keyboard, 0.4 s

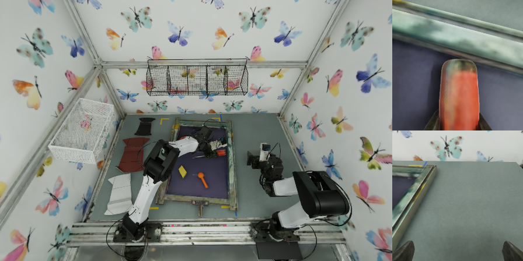R 336 779 474, -4 33 94, 100 0 4, 94. L 120 846 511, 62 78 13, 21 -1 -98, 34. Camera 870, 0 78 63, 100 0 0

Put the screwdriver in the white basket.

L> a6 r32 s6 x34
